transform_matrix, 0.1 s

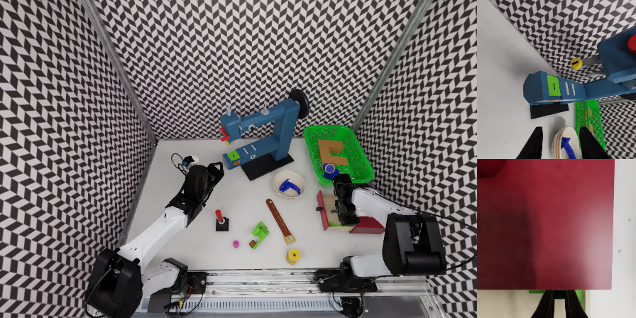R 215 -367 53, -1 -35 -94, -100 5 -1, 13. L 364 162 230, 89 -29 -34, 13 -57 81, 36. Camera -120 72 884, 63 1 -78, -1 -100 -2
right matrix: -0.053 -0.999 -0.007 0.215 -0.937 0.052 -0.346 -0.367 0.346 -0.012 -0.938 0.053; gripper: 0.013
left matrix: 0.432 0.128 0.893 0.364 0.769 -0.570 -0.291 0.162 0.471 0.812 -0.345 0.230; gripper: 0.036

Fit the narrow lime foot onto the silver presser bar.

right matrix: -0.064 -0.998 0.024 0.223 -0.940 0.053 -0.338 -0.364 0.336 -0.044 -0.941 0.078; gripper: 0.000
